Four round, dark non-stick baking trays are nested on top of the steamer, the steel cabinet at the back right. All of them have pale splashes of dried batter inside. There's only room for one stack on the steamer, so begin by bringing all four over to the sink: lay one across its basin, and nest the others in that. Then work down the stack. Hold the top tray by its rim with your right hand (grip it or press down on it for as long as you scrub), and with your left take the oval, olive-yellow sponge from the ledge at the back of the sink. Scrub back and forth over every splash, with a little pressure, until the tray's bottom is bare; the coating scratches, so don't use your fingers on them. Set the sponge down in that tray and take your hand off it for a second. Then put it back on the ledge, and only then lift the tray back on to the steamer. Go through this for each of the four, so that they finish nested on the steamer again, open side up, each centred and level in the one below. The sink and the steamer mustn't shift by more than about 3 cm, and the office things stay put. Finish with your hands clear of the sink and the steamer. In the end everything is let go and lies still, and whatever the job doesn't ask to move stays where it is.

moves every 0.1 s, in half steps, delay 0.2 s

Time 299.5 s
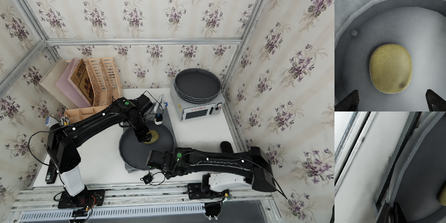C552 R499688314477591534446459573005 L477677351526596508536498407086

hold
hold
hold
hold
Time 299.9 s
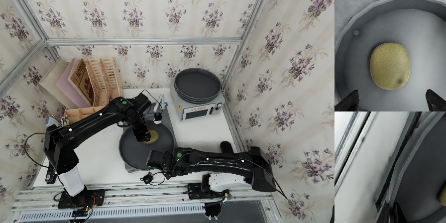C552 R499688314477591534446459573005 L477676350527596508536497407086

hold
hold
hold
hold
hold
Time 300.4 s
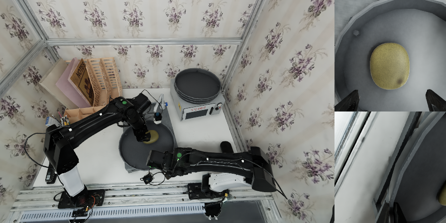C552 R499688314477591534446459573005 L477676350527596508536497407086

hold
hold
hold
hold
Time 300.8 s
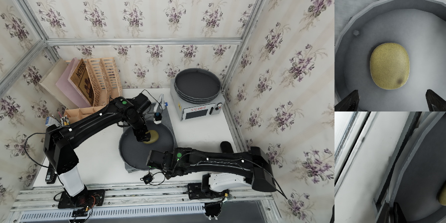C552 R499688314477591534446459573005 L477676350527596508536497407086

hold
L506516505501498502500
L513530510
L517544512501496502500
L518554514500494503500
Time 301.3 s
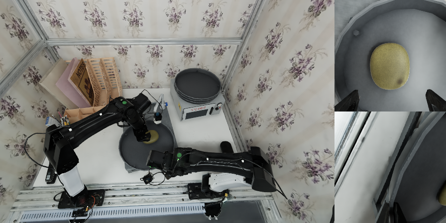C552 R499688314477591534446459573005 L477676351527596508536498407086

L518558514500494503500
L518554514500494503500
L516548511
L513542510
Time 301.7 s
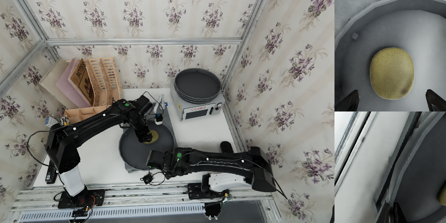C552 R499688314477591534446459573005 L479681352527596508537497407086

L509534508
L508534507
L508536507499498506500
L508540504499498506500
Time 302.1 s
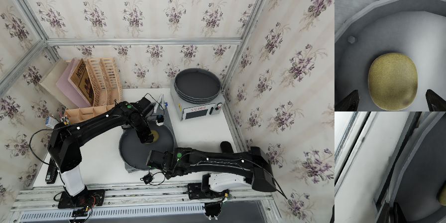C552 R499688314477591534446459573005 L480684353528595509538498407086

L507542502498498507500
L504536502499496506500
L504530502499496506500
L501526502499496506500
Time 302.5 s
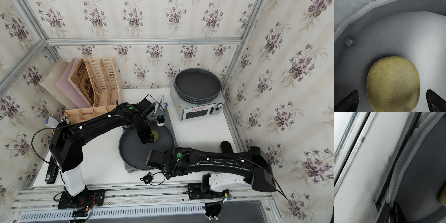C552 R499688314477591534446459573005 L481686353528596509537498407086

L501522502499498506500
L501522502499498506500
L501522502499498506500
L501520502
L500514500
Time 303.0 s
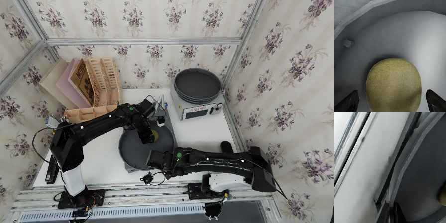C552 R499688314477591534446459573005 L481687353527596509538498407086

L498506501
hold
hold
hold
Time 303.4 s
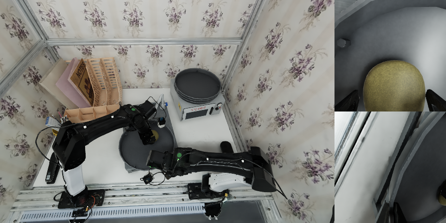C552 R499688314477591534446459573005 L481689353526596509539499408086

hold
L500500500500500500460
L500500500500500500460
L500500500499500498460
L500500500499500498460
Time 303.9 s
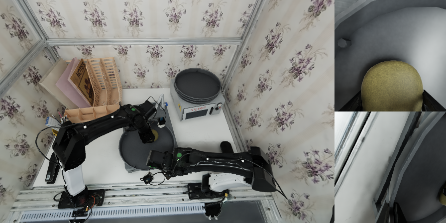C552 R499688314477591534446459573005 L481689354526596509539499408068

L500500500499500498460
L502500499500500500460
L502474499
L502448499
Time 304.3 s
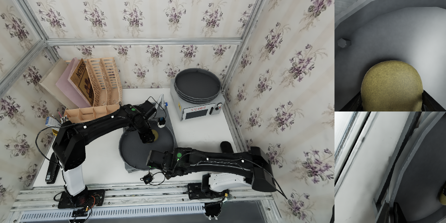C552 R499688314477591534446459573005 L481689353525596509539498408068

L495406506
L489376516499498498490
L474400522498482501490
L457440523495466504490
L441486528489452506490
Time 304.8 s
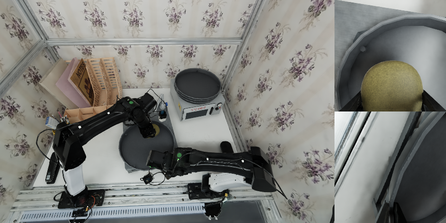C552 R499688314477591534446459573005 L484672357530595514540501408068

L438498541492446506490
L440494557497442502490
L442492563501442502490
L445488566503442500490
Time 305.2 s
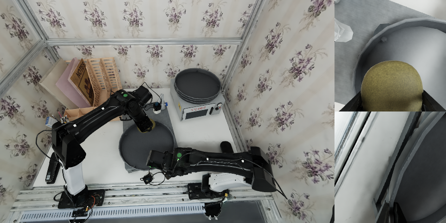C552 R499688314477591534446459573005 L475672362524596515560498420068

L446488567503442500490
L447486569503442500490
L443488567504440502490
L441490564504440502490
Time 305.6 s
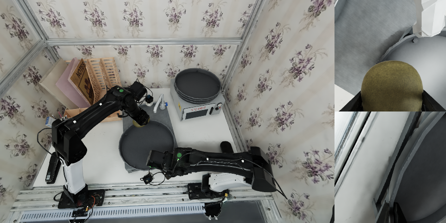C552 R499688314477591534446459573005 L468672372519596521579497439068

L439490562504440502490
L439490565504440502490
L439490565504440502490
L440496559502440503490
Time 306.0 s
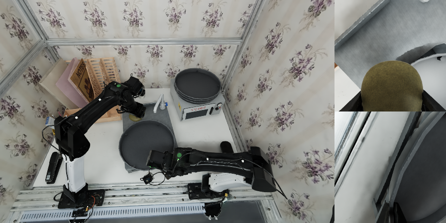C552 R499688314477591534446459573005 L461672381513596526593498464068

L442502553502440503490
L451528541500452503490
L458548530498464504490
L466556524498476504490
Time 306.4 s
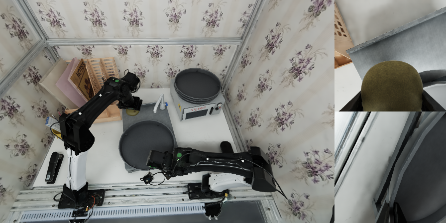C552 R499688314477591534446459573005 L455674390505596529599498490068

L475556520498484504490
L484548518500490503490
L488538517502494503490
L489530516504496502490
